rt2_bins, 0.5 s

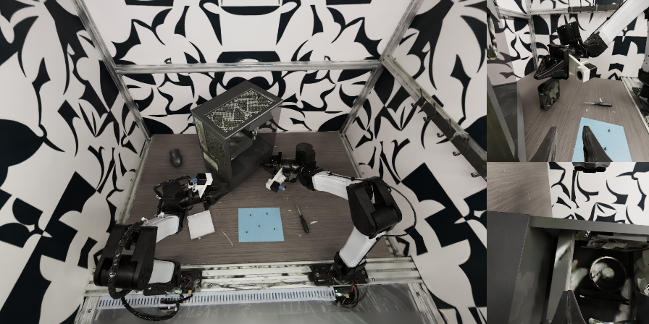R 386 -31 207, 24 96 -16, -2 17 98, 0. L 275 112 212, 27 -96 -1, -96 -27 2, 27. Camera -105 68 887, 60 -4 -80, -5 -100 1

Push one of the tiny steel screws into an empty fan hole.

0 113 107 124 92 190 111 255 127 125 128 128 129 125 180
